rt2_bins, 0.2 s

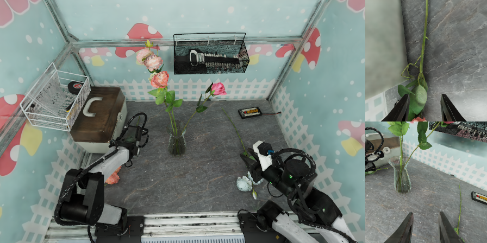R 180 -197 295, 82 49 -28, 53 -84 11, 33. L 332 308 83, 49 35 -80, -18 -85 -49, 38. Camera -126 52 889, 61 -2 -79, -2 -100 1

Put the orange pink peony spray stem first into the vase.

0 129 126 128 130 128 126 161 129 129 125 129 129 128 150
